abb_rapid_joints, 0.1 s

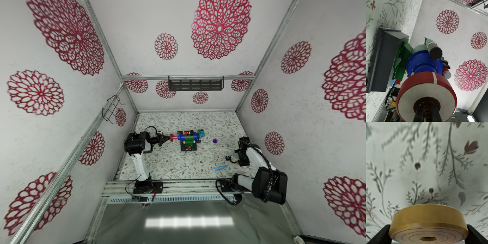R joints -16 68 37 -54 12 -107, 170 -391 47, 5 -25 -97, 100 3 5, 75. L joints 7 121 38 80 87 -107, 344 179 105, 17 -98 1, 34 7 94, 7. Camera -137 65 878, 65 -1 -76, -2 -100 0
T_ROB_R: MoveAbsJ [-15.6,68.2,36.7,-53.8,12.5,-107.2], vmax, fine, tool0;
T_ROB_R: g_MoveTo 75.3;
T_ROB_L: MoveAbsJ [7.4,121.4,37.9,80.2,86.6,-107.4], vmax, fine, tool0;
T_ROB_L: g_MoveTo 6.8;

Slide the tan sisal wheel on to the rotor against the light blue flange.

T_ROB_R: MoveAbsJ [-16.8,67.2,43.6,-57.7,-5.4,-112.4], vmax, fine, tool0;
T_ROB_R: g_MoveTo 34.5;
T_ROB_L: g_MoveTo 0.0;
